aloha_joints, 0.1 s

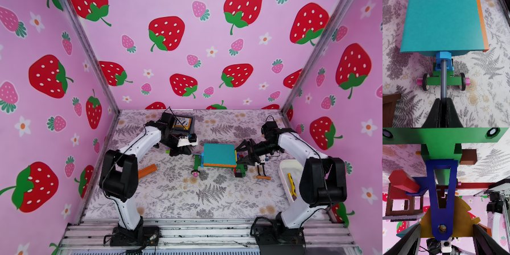R joints 2 96 69 -59 -51 98, 307 -163 146, 4 79 -61, -100 8 3, 67. L joints -19 104 83 -54 41 72, 331 76 145, -5 -67 -74, -99 10 -2, 7. Camera -122 61 885, 64 0 -77, -1 -100 -1
[-0.328, 1.821, 1.448, -0.941, 0.708, 1.252, 0.08, 0.036, 1.679, 1.206, -1.031, -0.898, 1.717, 0.72]

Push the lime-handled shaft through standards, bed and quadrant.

[-0.371, 1.834, 1.456, -0.904, 0.710, 1.190, 0.00, 0.036, 1.679, 1.206, -1.031, -0.899, 1.717, 0.29]
